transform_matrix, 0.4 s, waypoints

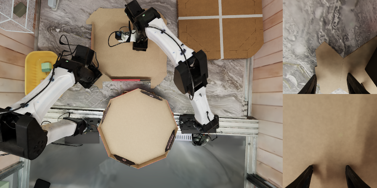R 415 1 16, 2 19 -98, 100 -5 1, 59. L 239 228 15, -1 0 -100, 71 -71 -1, 51. Camera 139 -13 739, 2 0 -100, -3 -100 0
right matrix: 0.051 0.999 0.017 0.415 0.980 -0.054 0.193 0.001 0.193 0.007 -0.981 0.016; gripper: 0.059
left matrix: 0.706 0.708 -0.011 0.239 0.708 -0.706 -0.004 0.228 -0.010 -0.005 -1.000 0.015; gripper: 0.051

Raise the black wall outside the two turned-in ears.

right matrix: 0.071 0.997 0.004 0.411 0.979 -0.071 0.194 0.005 0.193 -0.010 -0.981 0.001; gripper: 0.060
left matrix: 0.712 0.684 -0.157 0.243 0.702 -0.695 0.155 0.223 -0.003 -0.221 -0.975 0.015; gripper: 0.048
